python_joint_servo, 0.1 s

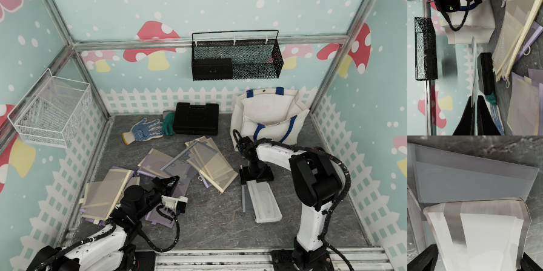R joints 24 111 71 -55 9 22, 302 -195 24, -1 -18 -98, 4 -98 18, 84. L joints -26 53 3 41 17 93, 251 134 152, 73 -66 -15, -12 10 -99, 1. Camera -150 27 886, 64 0 -77, -1 -100 -1
right.servo_j([0.424, 1.933, 1.245, -0.954, 0.153, 0.389])
right.gripper.move(0.084)
left.servo_j([-0.449, 0.926, 0.060, 0.711, 0.296, 1.628])
left.gripper.move(0.001)

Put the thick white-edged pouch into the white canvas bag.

right.servo_j([0.422, 1.934, 1.240, -0.949, 0.171, 0.398])
right.gripper.move(0.064)
left.gripper.move(0.000)
